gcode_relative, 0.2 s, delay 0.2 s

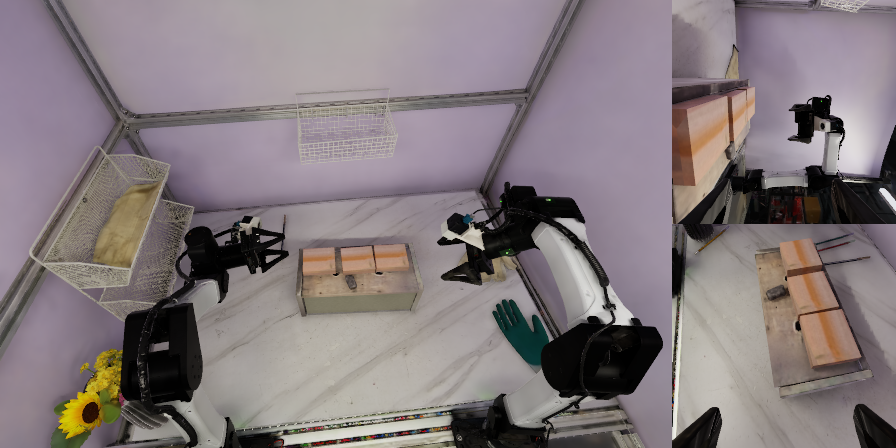R 318 -213 272, 14 75 -64, 98 -20 -2, 89. L 408 166 241, 18 -98 -1, 3 -1 100, 61. Camera -50 55 882, 63 -4 -78, -8 -100 -2

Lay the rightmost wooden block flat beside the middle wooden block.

T1 G91 G1 X-1.2 Y0.7 Z1.3 A0.2 B-0.1 C0.0 S90.0
T2 G91 G1 X0.0 Y0.0 Z0.0 A0.0 B0.0 C0.0 S61.8
